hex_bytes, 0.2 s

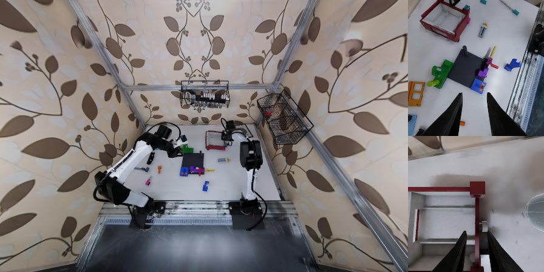R 162 827 657, -14 86 50, 99 17 -1, 34. L -165 668 419, 52 84 16, 40 -7 -91, 40. Camera 896, -2 77 64, 100 2 0

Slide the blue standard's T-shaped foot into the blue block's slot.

800800800800800800A357A598B8E372F97F8BC928
